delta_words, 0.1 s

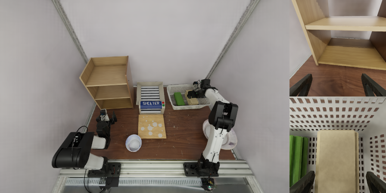R 448 716 603, -2 85 52, 100 0 4, 85. L -306 683 395, -22 17 96, 98 3 22, 90. Camera 795, -1 77 64, 100 1 0

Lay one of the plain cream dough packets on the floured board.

R left 3 down 10 near 2 tipaway 0 close 11 L right 0
